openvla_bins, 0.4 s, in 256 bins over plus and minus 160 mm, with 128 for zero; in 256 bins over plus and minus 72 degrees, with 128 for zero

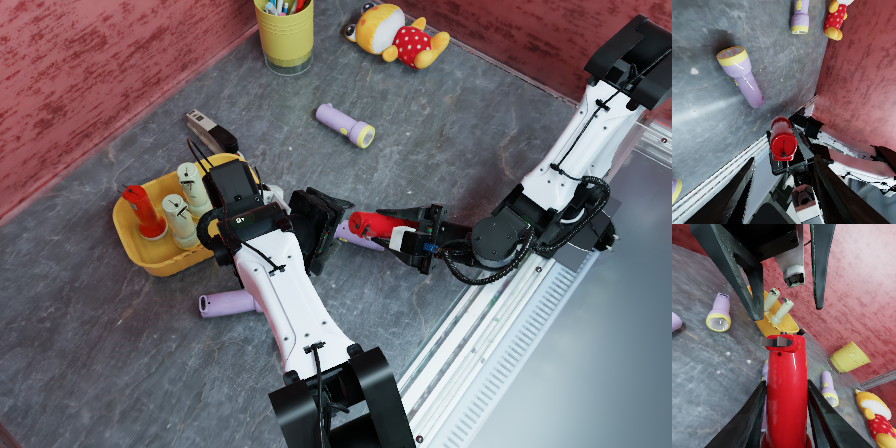R 71 4 856, -92 -22 33, 19 -97 -14, 36. L 5 1 799, 60 -15 78, 33 -84 -42, 55. Camera 862, 0 -51 -86

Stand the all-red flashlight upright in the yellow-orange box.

128 128 128 128 128 128 0 133 128 132 128 130 132 157
